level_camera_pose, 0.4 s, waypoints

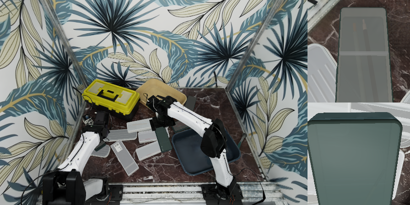R 52 767 429, -1 100 9, 96 -1 27, 90. L -333 762 374, -53 78 33, 69 17 71, 91. Camera 883, 1 78 63, 100 -1 0
R513692357499600509596499527090 L417691344447578533569517571091

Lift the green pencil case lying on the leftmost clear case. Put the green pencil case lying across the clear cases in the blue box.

R513703355495599513596501528089 L417705340447578534570516570093
